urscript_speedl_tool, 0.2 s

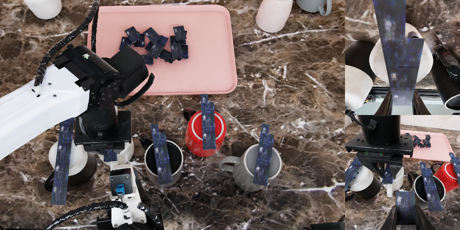R -62 626 113, -10 53 84, 99 -4 14, 26. L -113 681 202, 1 98 -18, 100 0 6, 26. Camera 787, 2 93 38, 100 -2 0

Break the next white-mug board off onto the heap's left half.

speedl(in_tool([0.151, 0.209, 0.139, 0.16, -0.28, 0.09]), a=5) # right
rq_move(255) # right
speedl(in_tool([-0.002, 0.001, -0.011, 0.02, -0.01, 0.00]), a=5) # left
rq_move(125) # left
